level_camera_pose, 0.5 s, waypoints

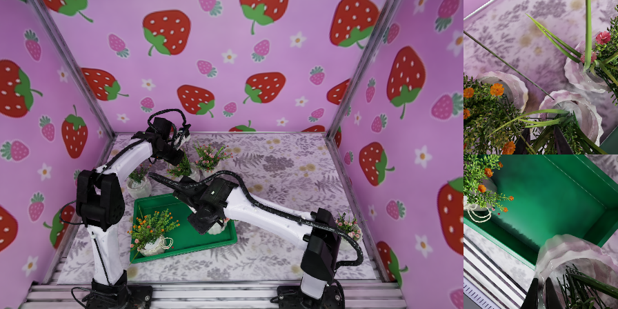R -90 704 313, -21 96 20, 67 -1 74, 8. L -220 764 614, 27 88 40, 82 1 -57, 25. Camera 887, 0 77 64, 100 0 0
R477676328479596520567499574008 L445691403527588540582501443025

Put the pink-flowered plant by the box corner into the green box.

R478685329477595520567501574000 L445697403527588540582501442026
